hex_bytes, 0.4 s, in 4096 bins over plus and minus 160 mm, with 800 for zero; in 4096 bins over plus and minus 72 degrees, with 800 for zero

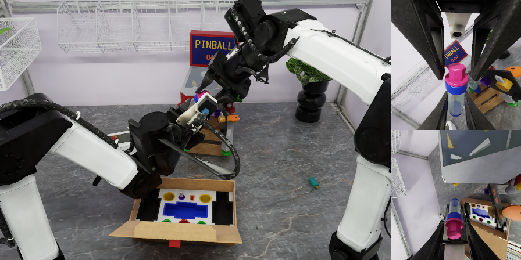R 24 383 673, -61 74 27, 73 66 -15, 40. L -11 423 683, 31 -14 94, 74 65 -15, 24. Camera 678, 0 58 81, 100 0 0

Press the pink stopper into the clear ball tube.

8048048168017FB801953800800800800800800DB6
